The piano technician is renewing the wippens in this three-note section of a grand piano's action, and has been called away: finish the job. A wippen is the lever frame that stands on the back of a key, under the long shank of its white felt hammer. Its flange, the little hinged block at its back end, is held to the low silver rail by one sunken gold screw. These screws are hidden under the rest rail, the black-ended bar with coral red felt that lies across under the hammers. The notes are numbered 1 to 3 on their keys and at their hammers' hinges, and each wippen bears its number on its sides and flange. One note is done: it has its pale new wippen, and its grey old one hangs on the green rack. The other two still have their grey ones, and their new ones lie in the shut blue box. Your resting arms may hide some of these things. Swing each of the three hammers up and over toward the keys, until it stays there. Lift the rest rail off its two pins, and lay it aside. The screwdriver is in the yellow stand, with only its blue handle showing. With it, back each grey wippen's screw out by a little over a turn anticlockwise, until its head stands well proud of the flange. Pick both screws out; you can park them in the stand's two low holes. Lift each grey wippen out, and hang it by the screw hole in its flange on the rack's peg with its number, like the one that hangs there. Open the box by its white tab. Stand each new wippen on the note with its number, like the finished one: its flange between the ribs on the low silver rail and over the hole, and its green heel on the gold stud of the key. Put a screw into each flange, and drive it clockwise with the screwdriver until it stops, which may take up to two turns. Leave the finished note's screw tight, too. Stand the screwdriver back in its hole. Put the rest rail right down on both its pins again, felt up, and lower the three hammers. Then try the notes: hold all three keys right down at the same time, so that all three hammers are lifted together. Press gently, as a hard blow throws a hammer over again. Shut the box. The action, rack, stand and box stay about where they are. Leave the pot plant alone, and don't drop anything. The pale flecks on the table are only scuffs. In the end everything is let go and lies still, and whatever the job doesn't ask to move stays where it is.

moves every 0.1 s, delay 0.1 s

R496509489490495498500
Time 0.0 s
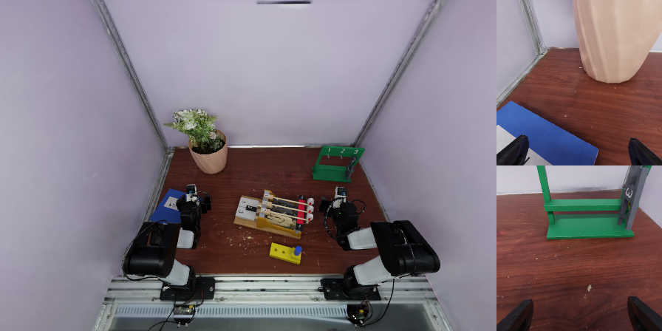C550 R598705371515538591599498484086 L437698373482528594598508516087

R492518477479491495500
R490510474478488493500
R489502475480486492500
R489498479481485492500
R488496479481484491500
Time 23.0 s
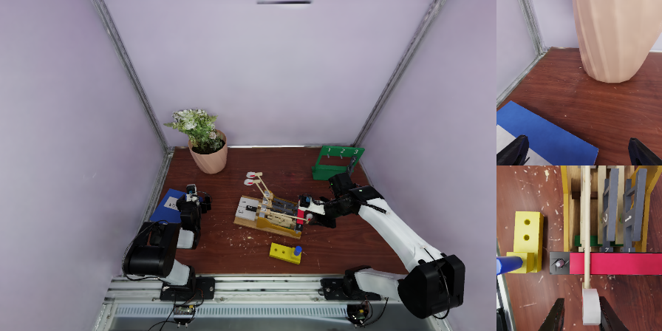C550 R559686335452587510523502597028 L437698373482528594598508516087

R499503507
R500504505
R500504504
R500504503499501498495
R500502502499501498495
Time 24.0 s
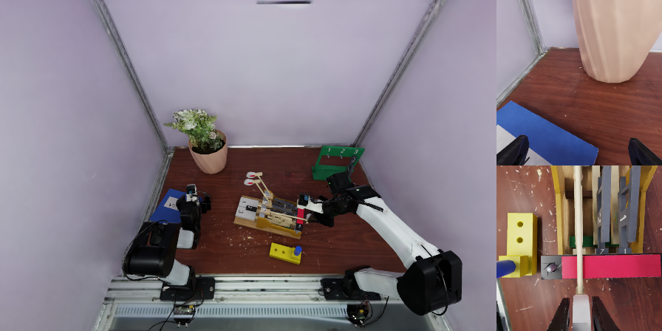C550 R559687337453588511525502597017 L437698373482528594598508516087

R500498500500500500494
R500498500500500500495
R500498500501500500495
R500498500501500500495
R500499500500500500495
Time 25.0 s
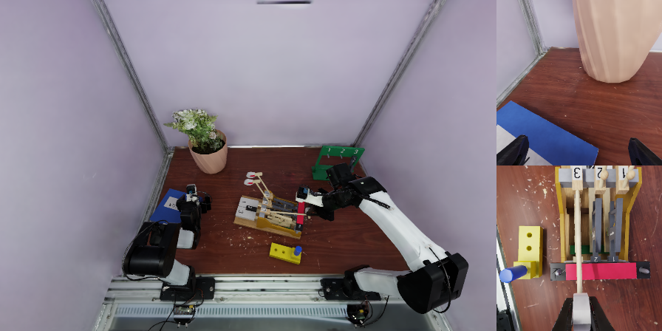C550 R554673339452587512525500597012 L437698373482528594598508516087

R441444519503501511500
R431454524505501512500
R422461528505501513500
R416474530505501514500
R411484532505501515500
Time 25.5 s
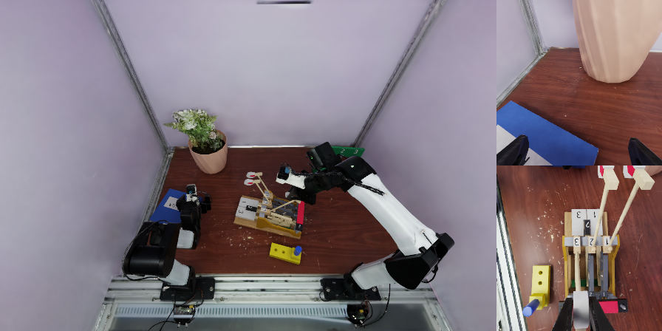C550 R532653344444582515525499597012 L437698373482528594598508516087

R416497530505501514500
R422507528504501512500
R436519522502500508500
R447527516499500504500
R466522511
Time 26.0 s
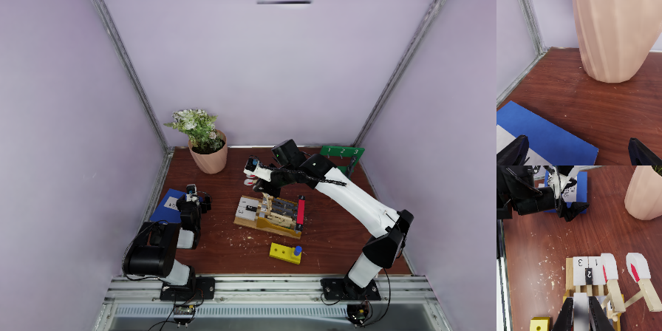C550 R504653351434573517525500597012 L437698373482528594598508516087

R481517507
R492512505
R496510503
R496510503
R496510503
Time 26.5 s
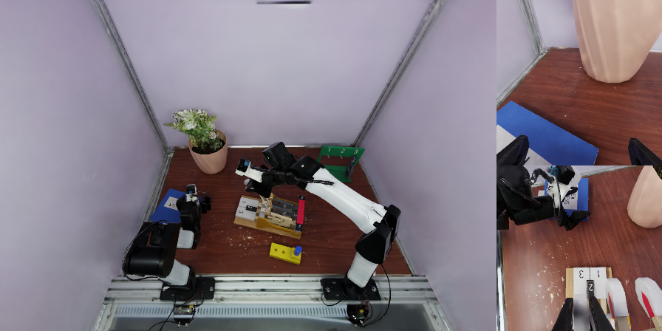C550 R498655353432572517525501597012 L437698373482528594598508516087

R497510503
R499509503
R501508502
R502507501
R503506501
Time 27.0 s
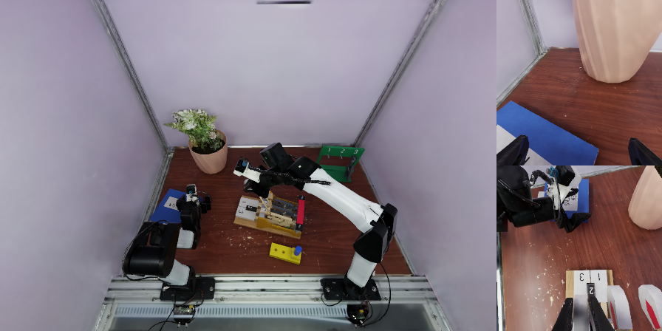C550 R496656353432571517525501597012 L437698373482528594598508516087

R504505501
R503505501
R503505500
R502505499
R502505499
R502504498
R502504499
R502504499
R502504499
R502503499
R502503499
R502503499
R502503499
R502503499
R502503499
R502503499
R501503499
R501503499
R502503499
R502503499499500499517
R501503499499500499517
R499498500500500501511
R491479505506499508500
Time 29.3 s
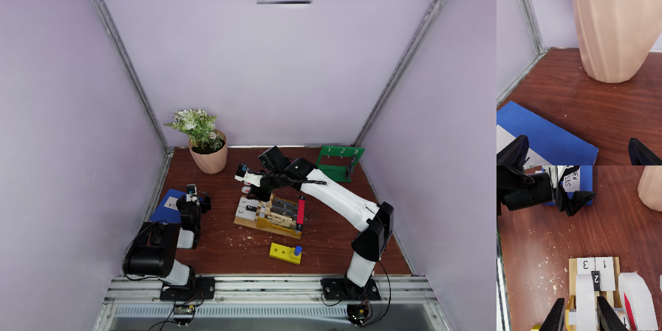C550 R499664351440579512526505596028 L437698373482528594598508516087

R488469507508499511500
R488469507508499511500
R505462499505499509500
R523456490501499505500
R542451484499499502500
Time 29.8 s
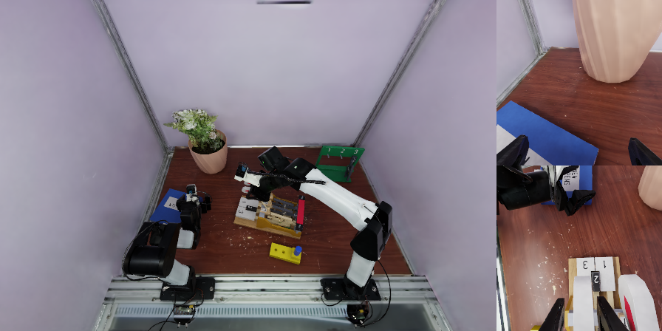C550 R500663352438578513526505596028 L437698373482528594598508516087

R554454479498498499500
R561465478497500496500
R562475479496501493500
R554497486490512491500
R545514493484522489500
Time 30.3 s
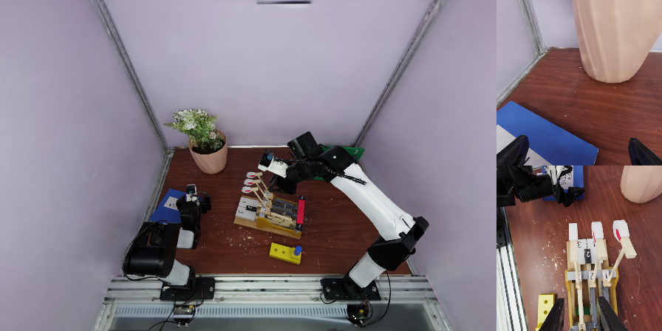C550 R520645349439578516530504595028 L437698373482528594598508516087

R538533497478532487500
R536546500473540485500
R537552501472546485500
R538550502473550485500
R539550502475552484510
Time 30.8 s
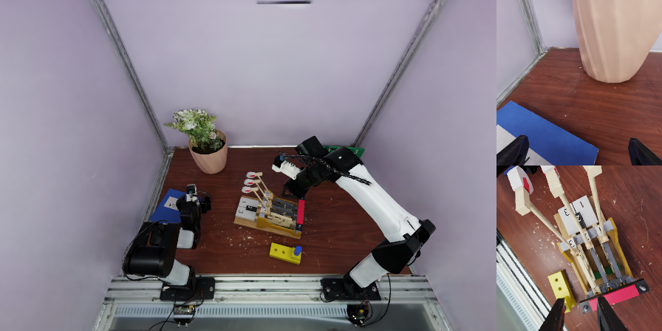C550 R534656348458590514565518574028 L437698373482528594598508516087

R538548502477554483510
R538550502479554482516
R538552503481554481511
R537556501481555480506
R536557499481556480500
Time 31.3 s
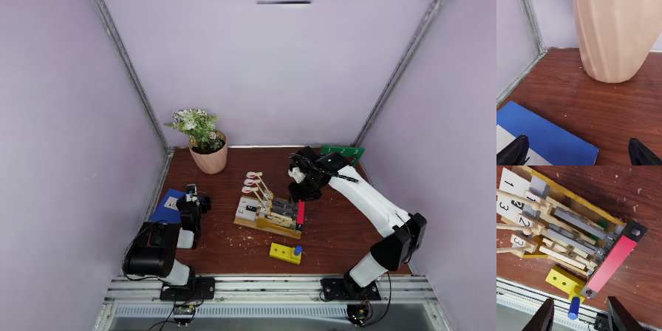C550 R546673348483598508597516518047 L437698373482528594598508516087

R527541499486541485500
R518525499492526489500
R510511499497514493500
R507507498498508495500
R507507498498505495500
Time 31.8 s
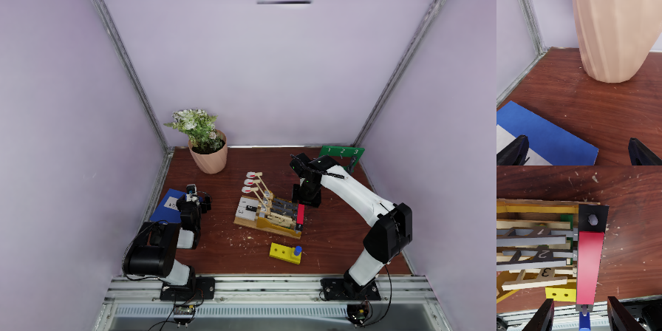C550 R553683348496600500598504478047 L437698373482528594598508516087

R507507498498503495500
R506507497497502496500
R504506497497501497500
R503505497497500498500
R502503497
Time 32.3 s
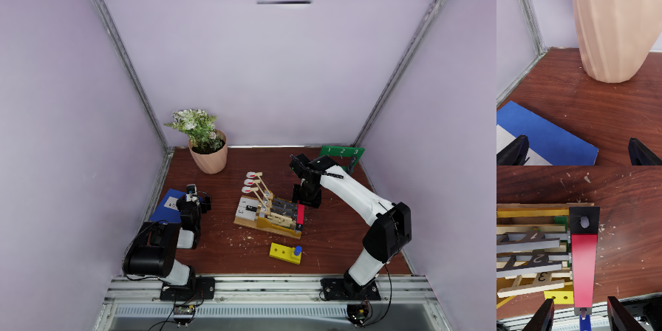C550 R554684348499600499597501475047 L437698373482528594598508516087

R501501498
hold
hold
hold
hold
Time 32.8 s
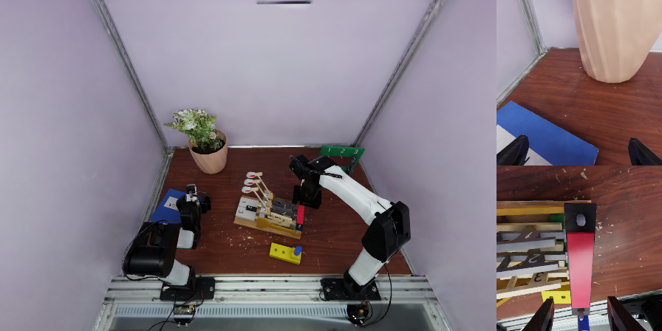C550 R554685348500600498597500475047 L437698373482528594598508516087

hold
R499504502502499500500
R498508503502498501500
R497512504503497501500
R495512507505497502500
R496520504504497502500
R499527500502497501500
R499520500502498501500
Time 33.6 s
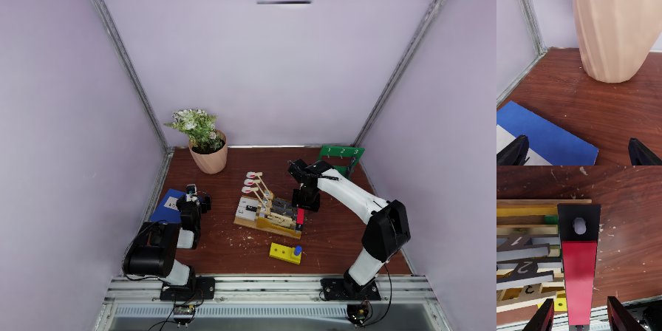C550 R555692347501600496597498476047 L437698373482528594598508516087

R497507504504498502500
R494498508505498503500
R495496507504498503500
R496496505504499502500
R497496504503499502500
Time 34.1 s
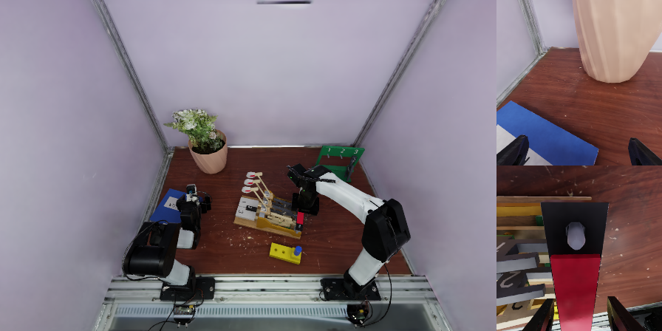C550 R555696346501600495597498477047 L437698373482528594598508516087

R497496504503499502500
R498496502
R498497501
R499497500
R499497500
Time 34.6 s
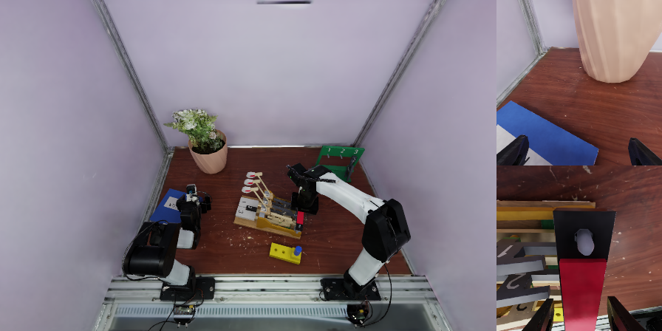C550 R555696347500600497597499477047 L437698373482528594598508516087

R500498499
hold
hold
R500500499500500500492
R500500499500500500492
R500500499500500500484
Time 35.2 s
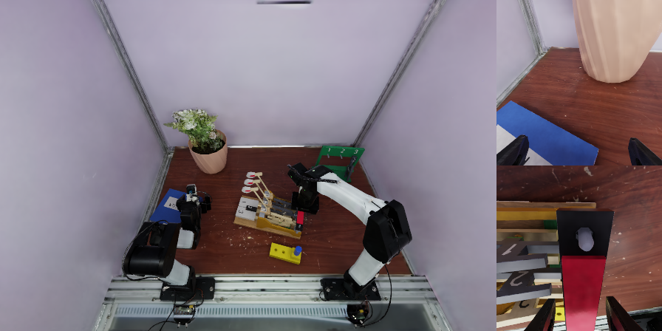C550 R555696347500600498597500477043 L437698373482528594598508516087

R500501499499500499484
R500501499499500499484
R500501499499500499484
R500501499499500499492
R500501499499500500492
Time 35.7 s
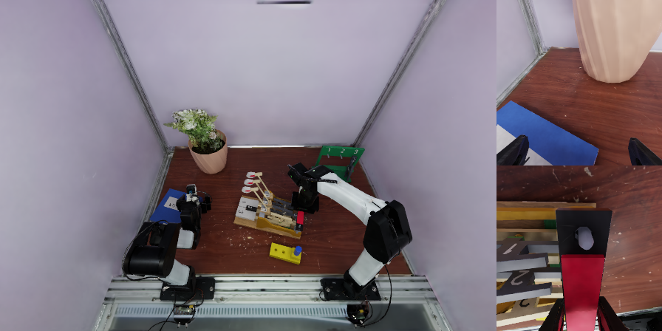C550 R554695347499600499597500477028 L437698373482528594598508516087

R502494496498500499492
R504486493497500498490
R502479496498500499490
R500474500499500500490
R500481499
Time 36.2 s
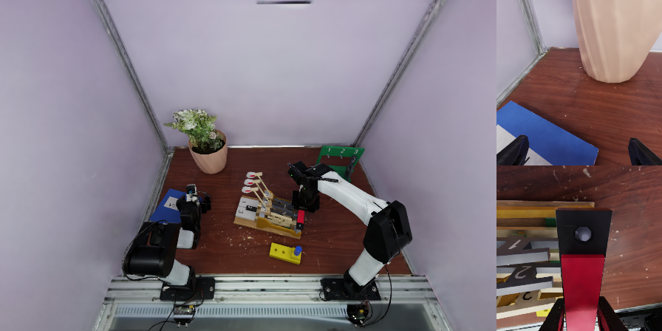C550 R555692347500600499597500477028 L437698373482528594598508516087

R500489499
R500496498
R500497499
R499497501
R499497502
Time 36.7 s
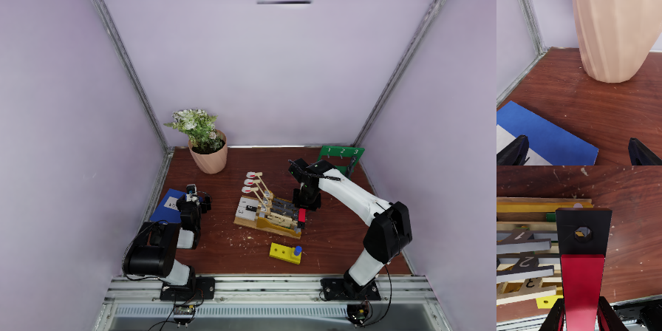C550 R555689347501600498597499478028 L437698373482528594598508516087

R499498502
hold
hold
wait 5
R523492499501509500490
R547482497501519500490
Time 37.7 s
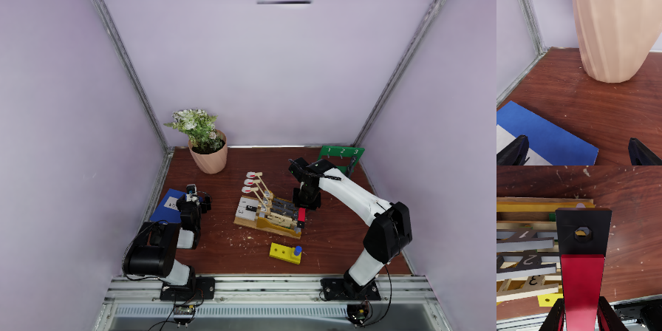C550 R554688347500600498597500478028 L437698373482528594598508516087

R565495499504526501490
R572510498507529502490
R564536495506526501490
R554551501506523501490
R542558505506518500490
